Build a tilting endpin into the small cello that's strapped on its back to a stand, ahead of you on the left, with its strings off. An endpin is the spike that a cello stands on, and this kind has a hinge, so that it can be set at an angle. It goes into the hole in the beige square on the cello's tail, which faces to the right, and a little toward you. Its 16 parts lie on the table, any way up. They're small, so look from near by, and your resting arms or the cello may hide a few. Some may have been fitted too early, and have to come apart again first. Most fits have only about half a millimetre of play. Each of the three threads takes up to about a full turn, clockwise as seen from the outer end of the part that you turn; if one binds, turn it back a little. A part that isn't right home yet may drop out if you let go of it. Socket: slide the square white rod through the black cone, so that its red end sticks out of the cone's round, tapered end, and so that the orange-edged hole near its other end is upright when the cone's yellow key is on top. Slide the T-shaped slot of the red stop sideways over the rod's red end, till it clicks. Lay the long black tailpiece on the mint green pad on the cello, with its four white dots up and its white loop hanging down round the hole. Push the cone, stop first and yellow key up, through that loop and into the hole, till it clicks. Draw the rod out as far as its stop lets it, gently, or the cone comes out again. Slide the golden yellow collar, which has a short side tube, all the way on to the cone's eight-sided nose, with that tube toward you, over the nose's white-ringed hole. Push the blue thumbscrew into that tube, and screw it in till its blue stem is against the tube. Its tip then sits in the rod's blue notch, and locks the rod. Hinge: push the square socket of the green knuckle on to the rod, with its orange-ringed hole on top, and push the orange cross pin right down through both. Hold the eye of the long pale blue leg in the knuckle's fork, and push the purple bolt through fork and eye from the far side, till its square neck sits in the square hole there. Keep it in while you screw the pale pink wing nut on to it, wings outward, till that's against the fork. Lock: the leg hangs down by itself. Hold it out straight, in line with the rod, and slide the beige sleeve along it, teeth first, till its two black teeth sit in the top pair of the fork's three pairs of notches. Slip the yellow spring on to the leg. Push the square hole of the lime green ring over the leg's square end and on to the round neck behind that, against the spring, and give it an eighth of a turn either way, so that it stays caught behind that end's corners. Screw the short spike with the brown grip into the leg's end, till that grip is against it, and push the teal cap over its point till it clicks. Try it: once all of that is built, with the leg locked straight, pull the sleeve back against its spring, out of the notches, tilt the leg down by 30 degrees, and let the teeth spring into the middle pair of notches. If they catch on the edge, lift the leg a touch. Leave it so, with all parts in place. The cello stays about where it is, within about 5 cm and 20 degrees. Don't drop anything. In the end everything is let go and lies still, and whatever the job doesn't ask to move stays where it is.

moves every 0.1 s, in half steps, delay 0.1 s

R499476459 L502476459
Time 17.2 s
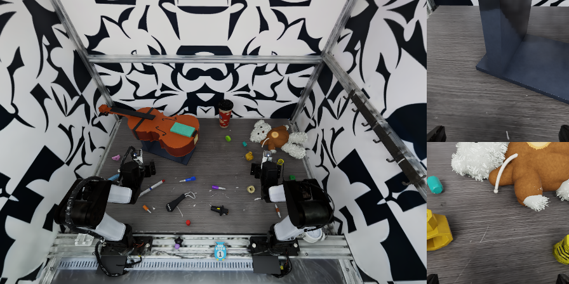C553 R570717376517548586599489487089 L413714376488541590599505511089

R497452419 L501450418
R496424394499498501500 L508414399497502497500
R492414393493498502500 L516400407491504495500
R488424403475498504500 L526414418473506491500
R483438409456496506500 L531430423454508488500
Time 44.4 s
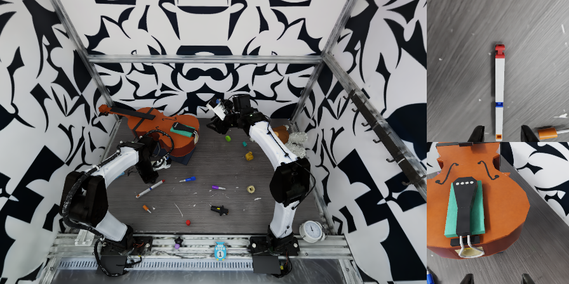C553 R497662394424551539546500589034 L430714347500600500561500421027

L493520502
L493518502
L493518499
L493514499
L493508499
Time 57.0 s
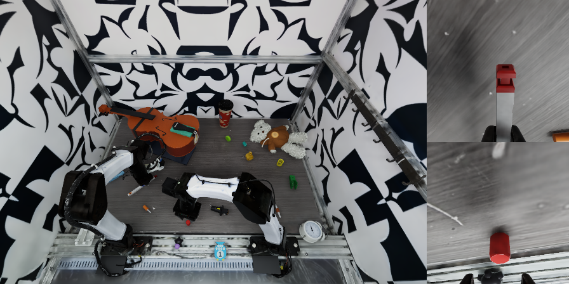C553 R476721303493597475597501474034 L422719346499600499568500426009

R501530496500492500500
R501528493500492500500
R501528493500494500500
R502528491
R502528491
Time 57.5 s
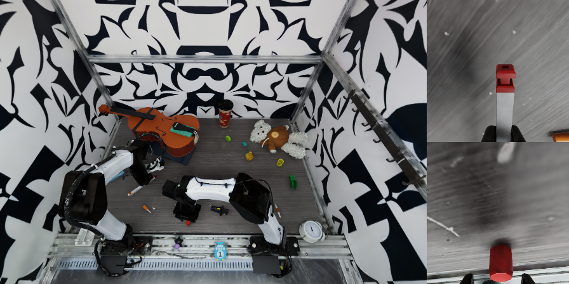C553 R475725303493597475597501477034 L422719346499600499568500426009

R503520494
R501516496
R503512497
R504512496
R506510497
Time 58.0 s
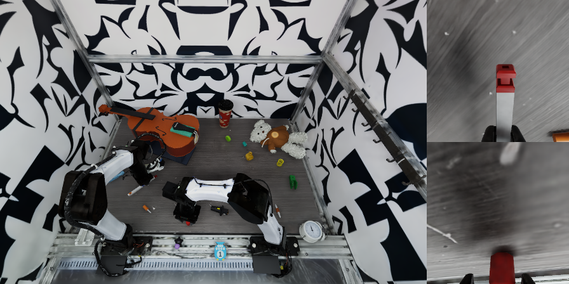C553 R475726303493597475597502477034 L422719346499600499568500426009

R507510495
R507510495500496497466
R504508496500498497466
R501504499500498500483
R501504499500498500483
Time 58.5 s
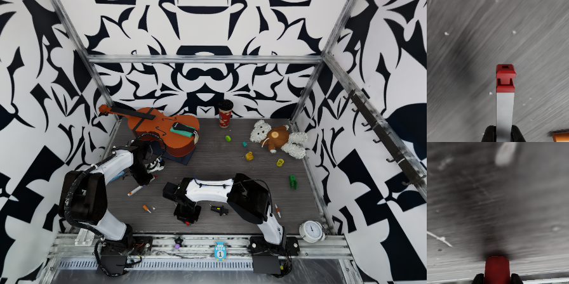C553 R476727302493597475598501478018 L422719346499600499568500426009

R501502499500500500483
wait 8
R501472501 L520482496512508505492
R502440504 L536464492526514510492
R509412505500502503490 L542454489533516511492
R513388509502500507490 L539456484533514511492
